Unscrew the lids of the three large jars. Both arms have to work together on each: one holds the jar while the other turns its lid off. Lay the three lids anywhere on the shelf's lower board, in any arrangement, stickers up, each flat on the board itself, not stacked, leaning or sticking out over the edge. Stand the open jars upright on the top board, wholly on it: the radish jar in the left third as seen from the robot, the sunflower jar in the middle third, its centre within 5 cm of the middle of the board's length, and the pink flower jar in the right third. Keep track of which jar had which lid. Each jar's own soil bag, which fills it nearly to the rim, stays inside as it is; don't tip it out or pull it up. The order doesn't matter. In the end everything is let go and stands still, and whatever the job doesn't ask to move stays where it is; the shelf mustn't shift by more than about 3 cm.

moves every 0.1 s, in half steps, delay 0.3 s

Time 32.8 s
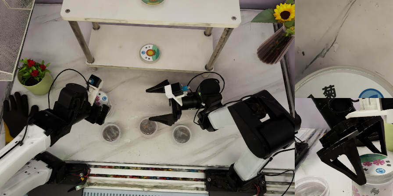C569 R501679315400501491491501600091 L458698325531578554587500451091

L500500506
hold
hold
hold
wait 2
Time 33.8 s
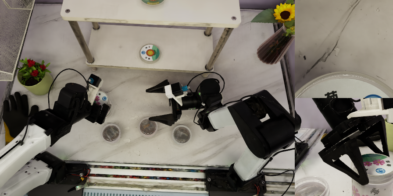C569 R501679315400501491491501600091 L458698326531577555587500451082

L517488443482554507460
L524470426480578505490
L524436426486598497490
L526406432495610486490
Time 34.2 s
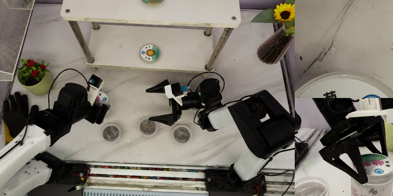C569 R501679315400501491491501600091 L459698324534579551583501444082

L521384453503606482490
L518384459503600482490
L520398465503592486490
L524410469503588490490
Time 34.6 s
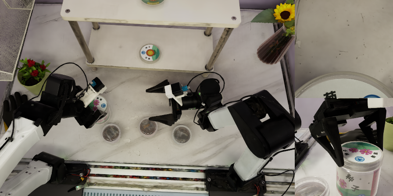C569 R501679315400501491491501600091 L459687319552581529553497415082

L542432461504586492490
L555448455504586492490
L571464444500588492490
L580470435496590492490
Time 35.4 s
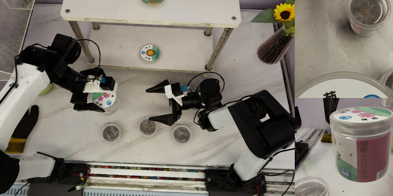C569 R501679315400501491491501600091 L473672317559579484470502405082

L525478480490510495490
L513478481490504497490
L509478479490502497490
L507478480490502497490
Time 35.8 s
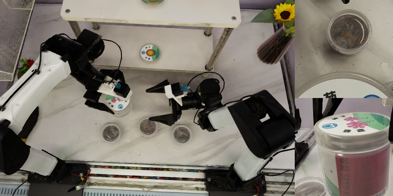C569 R501679315400501491491501600091 L480672315555579474453503412082

L505478480490502497490
L505478480490502497490
L505482480490502497490
L505490484490500497490
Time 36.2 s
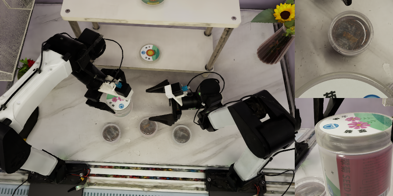C569 R501679315400501491491501600091 L480671316555579474453503412082

L501496488494500498490
L502498496
hold
hold
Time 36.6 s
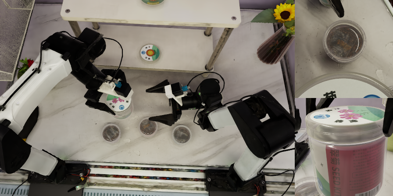C569 R501679315400501491491501600091 L481669313556577470453500412082

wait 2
R488502509498506498500
R477504519498512498500
R449506519496514498500
R427508516498514496500
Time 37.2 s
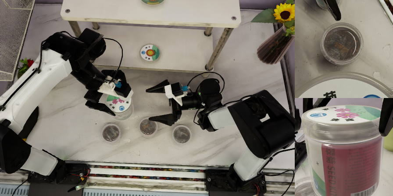C569 R501679315400501491491502600091 L481669313556577470452500412082

R414506505498508496500
R414504499498506498500
R430504496500502498500
R442506493498500498500
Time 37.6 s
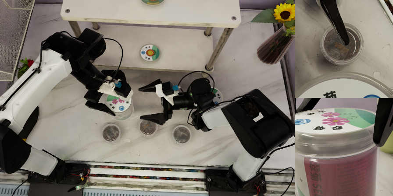C569 R491679315400502494494502600091 L481669313556577470452500412082

R456502495500500498500
R462500494500498500500
R474500494502498500500
R482500493502496500500
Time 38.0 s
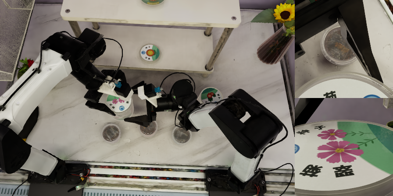C569 R480679314400502493493502600091 L481669313556577470452500412082

R490500495
R494500496
R496502496
R496502496
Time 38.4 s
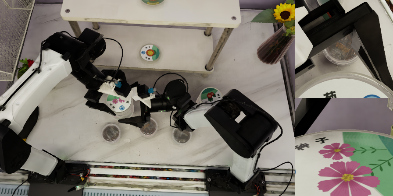C569 R477679313400502491491502600091 L481669313556577470453501412082

R496502496
R496502496
hold
hold
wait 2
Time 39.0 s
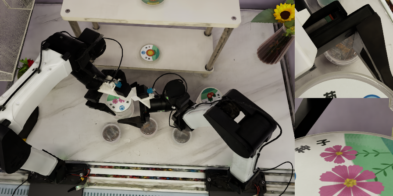C569 R476679313400502491491502600091 L481669313556577470453500412082

R500498500500500500460 L500500504500498500490
R500498500500500500460 L502500508500494500490
R500498498500500500460 L507500524500478500490
R500500498498500500460 L514500535500462502490
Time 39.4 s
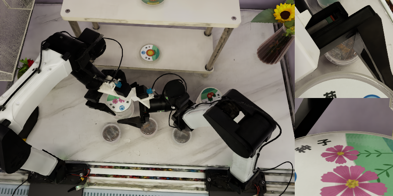C569 R476679313400502491491501600083 L481669313556577470453500412082

R500500498500500500460 L515498549500434500490
L516494559500410498490
R500498496 L508490564502392496490
R500496494 L504486568502380496490
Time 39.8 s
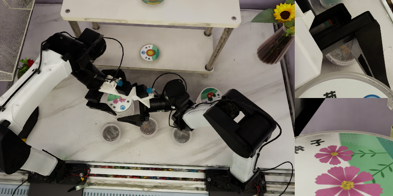C569 R477680313400502492492503600082 L482669314558577474462497408082

R500496494 L494486564504376496490
R500496494 L484486563504374496490
R500496494 L474488562506372496490
R502498496 L466490560508370496490
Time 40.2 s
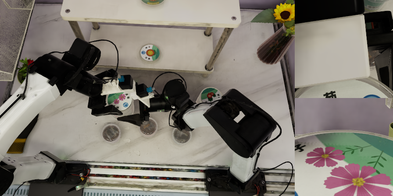C569 R476680314400502492492504600082 L482669315562578501506496400082

R502498500 L457492557510370495490
R504498502 L451492551512370495490
R504498504 L452492541512382497490
R504496506 L454492533512394499490
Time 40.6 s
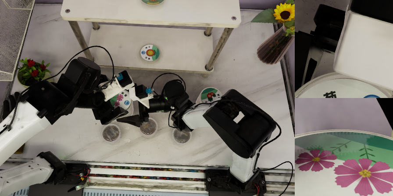C569 R476680312400502491491503600082 L481669315554579528550497413082

R504496506 L463490520510424503490
R504496504 L473488510509450510490
R502496504494502502490 L482478507507476510490
R502498504494502500490 L492468506506492508490
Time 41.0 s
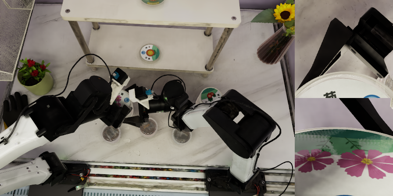C569 R476680312401503490490499600082 L480669314539579548580496441082

R502500504492502500490 L495464510510498503490
R502506504494502496490 L499464514512498499490
R502510506494502496490 L499468514512498497490
R502514506496504496490 L497470514512496497490
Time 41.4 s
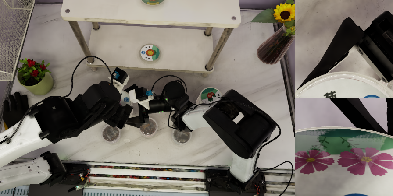C569 R476678311401500489489499599082 L480667314533581549584498445082

R500514506496504496490 L497472514512496497490
R500512506 L497474514512496497490
R498500506 L495482512510496499490
R498496502 L495484512510496499490
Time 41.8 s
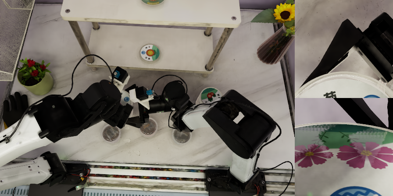C569 R476679311401501489489502599082 L481665314534580549584498445082

R498496500 L495484512510496499490
R498496500 L497486510508496500490
R498494500 L498490508506498498490
R498492498 L500494506
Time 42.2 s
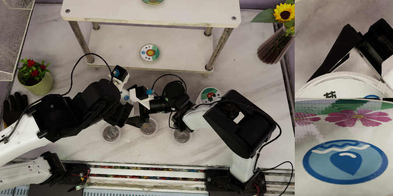C569 R476680312400502491491503600082 L480664314533579551584499446082

R498490500 L502498504
R498490500
R498492500
R498494500
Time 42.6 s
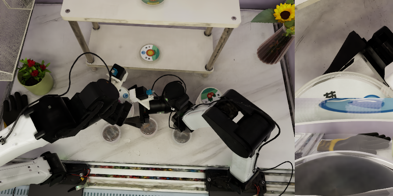C569 R476680312400502491491503600082 L480663315534578553585500447082

L500504500
L500506498
L500506498
L500506498
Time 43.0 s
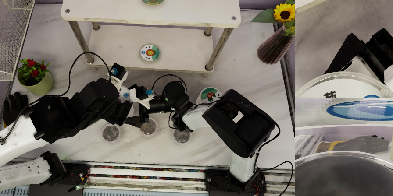C569 R476679312400501491491501600082 L481662315534577554584500446082

L500506498
L500506498
R514494499502500502490 L498506498
R528488498504502504490 L498506498
R566490500504508504490 L498504496
R600494496502514502490 L498502498498500502490
R630502500492522494490 L500496498
R641506506485528491490 L502492500500502500490
R637504514471536484490 L511486509504502496490
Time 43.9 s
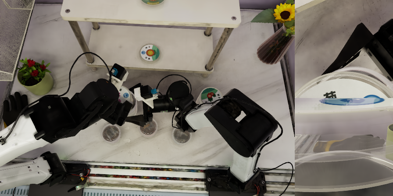C569 R484680314400502496496502600082 L480663315534577554584500446082

R627510516459542478490 L519480521510504491490
R609484520459544480490 L527480546515502483490
R599468522459548482490 L528486568521500479490
R594446524467548486490 L521506589523494479490
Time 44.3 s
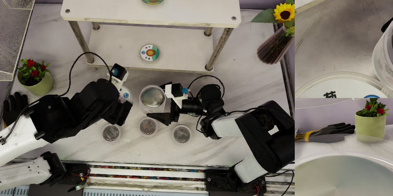C569 R507677318402506516517508598082 L481662316535576554584500446082

R592430531473550490490 L518520599525492480490
R593408541482550493490 L512526605525490482490
R593400543486550495490 L508524606525490482490
R595396542488552495490 L504526604523490483490
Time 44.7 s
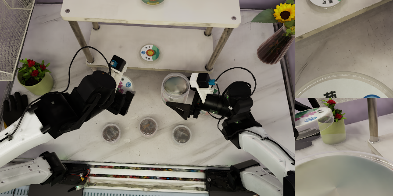C569 R522661323409509540541511591082 L482665327537569562586499449082

R597394540490552497490 L502528602521490485490
R603386544494556496490 L500540594515490489490
R609378548500562498490 L499550588510492493490
R602378566510566497490 L499558582500496500490
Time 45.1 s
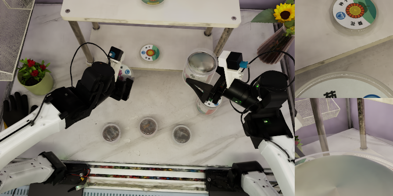C569 R537638331423508563563508577082 L479674343533563570590500457082

R595382584516572499490 L497562580490498505490
R567414610516568501490 L499552584484500505490
R544444634514566505490 L506532594486500503490
R507480644510556505490 L508520594488500501490
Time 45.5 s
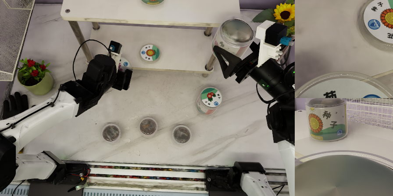C569 R552613339446501584584500554082 L476688354527566570593501463082

R489492645508550506490 L505524586486498503490
R476494630508540504490 L504528566484498505490
R469484614512530503490 L503526550484498505490
R471484580514518503490 L502520530486500503490
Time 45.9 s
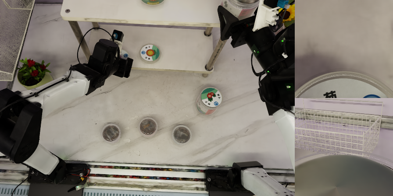C569 R552615363468503595595500532082 L476694370524571566594501465082

R469490554512508503490 L501518518486500503490
R479496521510502503490 L501516512488500501490
R482496505508498504490 L503514512490500501490
R488494497506498502490 L505508512494500500490
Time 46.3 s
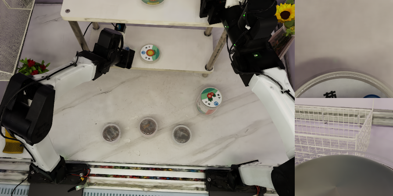C569 R546620380477505597597500523082 L477698376521576562594501466082

R490504495 L505502514
R492510494 L503500512
R492510494 L503500510
R492506494 L500500508
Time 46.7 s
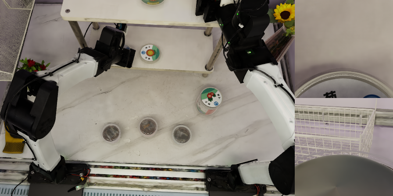C569 R545620382476503597597500524082 L477699377520578560594502466082

R492502494 L500502508
R492502494 L500500508
R492502494 L500502506
R496500496
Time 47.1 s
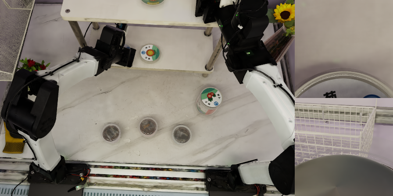C569 R545621382476503597597500524082 L477699378520578560594502466082

R498500496
hold
hold
hold
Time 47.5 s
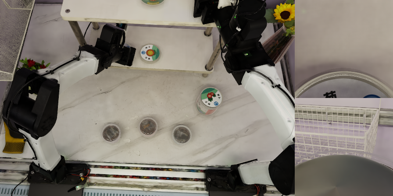C569 R544621381475502597597500525082 L477699379520578559594501466082

R502502498498500500514 L500498502502500498514
R502502498498500500511 L500498502502500498511
R502504492496500500510 L498494498504498498510
R503506488 L498490496506498498500
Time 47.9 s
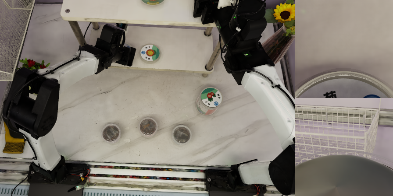C569 R544621381476502597597500524082 L477699379521578559594501466082

R506510474492500498500 L491482477506496498500
R510514463490500499500 L483474457506494498500
R517518441488500497500 L483452425508494498500
R520520425486500497500 L486434405512496497500
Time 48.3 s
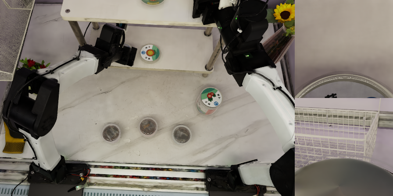C569 R544620379475501597597500525091 L477699379521578559594500466091

R526526404484500497500 L514416391522512493500
R530530394484500497500 L537408386527526488500
R531546386478500495500 L564408394541552480500
R533558384472500494500 L582406403552574473500
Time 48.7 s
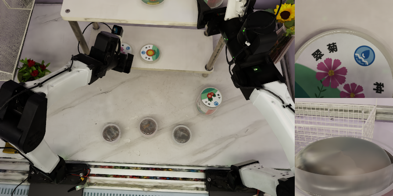C569 R547619367475503597597500525091 L476692365523575562594500465091

R533586388455502489500 L586420403558592466500
R532614394443502485500 L588424399562602462500
R530644402427502482500 L580432391558602456500
R531670408415502479500 L567432386553600453500
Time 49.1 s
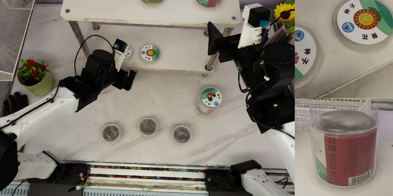C569 R552620346475508597597500525091 L484681349549559564580499440091

R531670412410504477500 L553432385549598451500
R529660412411502479500 L545432381547598449500
R529636412419502481500 L537438386541594447500
R529614414425504482500 L529454386533592450500
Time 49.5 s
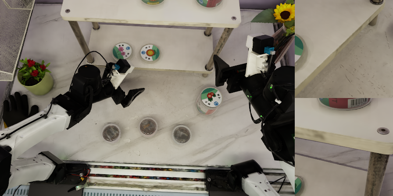C569 R556637331477538590597500525091 L493677334583535542545501411091

R527608422427504482500 L522470395523584457500
R526606428429504484500 L516474403516576461500
R523594445437504486500 L514488425506558472500
R521582455447504487500 L513502441497544480500
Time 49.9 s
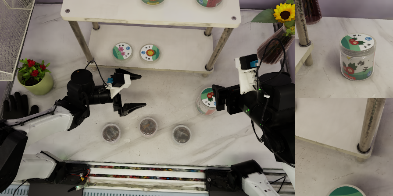C569 R559655319482568571597500525091 L499674322599511507506506400091

R514558473463504492500 L514514465492526492500
R511542487476504495500 L513524483488512501500
R510528493484504497500 L510512491492504500500
R508522494486504497500 L506506492
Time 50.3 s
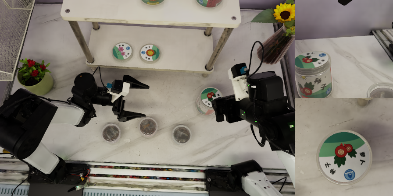C569 R561667314487584552597500524091 L501677316599501485485502401091

R508518494488502499500 L504500492
R508516494488502499500 L504496492
R508516494490502499500 L504496492
R506516492490502499500 L504498492
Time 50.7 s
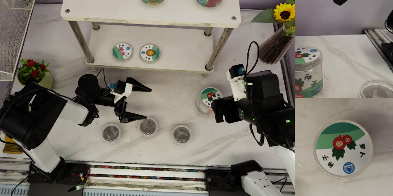C569 R561668314488586550597500524091 L502679316599501483483499401091

R504514492490502499500 L502498492
R504510492492502498500 L500500496
R502506494
hold
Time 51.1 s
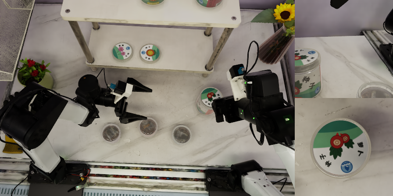C569 R562669314489587548597500523091 L502679315598500482482499402091

L498502496
L498502496
hold
hold
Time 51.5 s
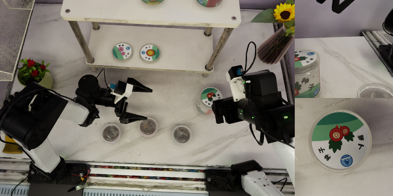C569 R562671313490588546597500523091 L502679315598500482482499402091

hold
hold
R492490533518500505500
R486484563535500508500
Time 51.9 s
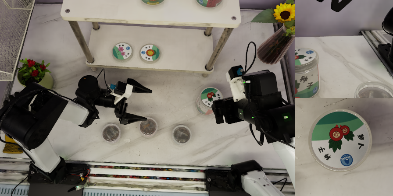C569 R562671313490588546597500523091 L502679315598501482482499402091

R477500588551502511500
R474510602561502514500
R474538594557500515500
R471550590553500513500
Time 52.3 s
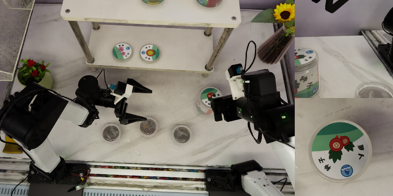C569 R561672318488584553597500522091 L502679315598501482482498402091

R474562572535498508500
R477566555520498505500
R485550543508498500500
R490544531498498498500
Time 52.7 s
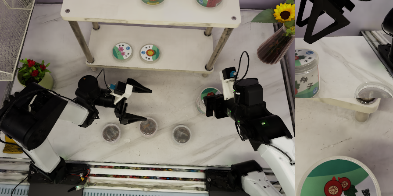C569 R559687326485574565598501521091 L502679314598500482482499402091

R493522520498498498500
R495514512498498498500
R494502508
R494494508
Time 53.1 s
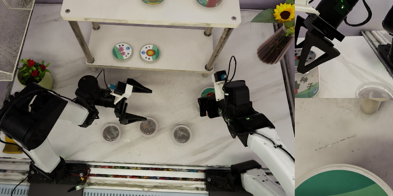C569 R558698329486578561598500522091 L502679314598500482482499402091

R495492510
R495492510
R495490510
R495490510
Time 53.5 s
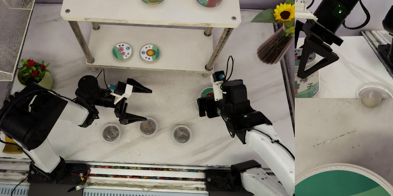C569 R558700329487579560598500521091 L502679314598500482482499402091

R494492508
R496492508
R498494506
R498496504
R500496502
R500496502
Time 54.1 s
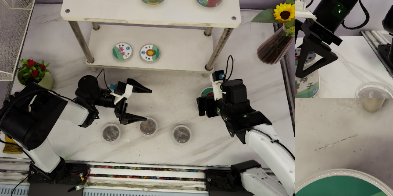C569 R557699330486578561598500522091 L502679314598501482482499402091

hold
hold
hold
hold
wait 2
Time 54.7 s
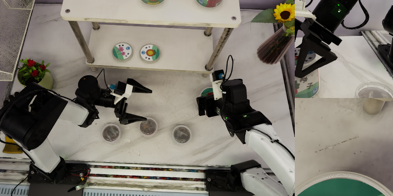C569 R557699330486578561597500522091 L502679314598501482482499402091

hold
R502504494498500500460
R501508490494500498460
R503508476486498497460
R504510462480494495460
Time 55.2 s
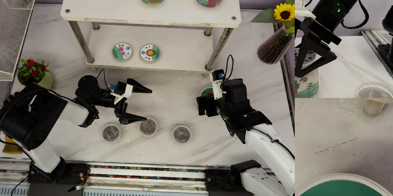C569 R557699330486578561597500522084 L502679314598501482482499402091

R505486450474490494460
R505460442470486496490
R501414456480490497490
R496382474492494500490
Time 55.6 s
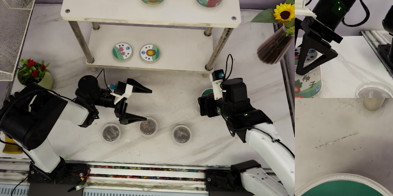C569 R558698328487581557597499524083 L502679314598501482482499402091

R477384483504504502490
R457400485510512503490 L500500502
R414440465510508505490
R389462457512506507490
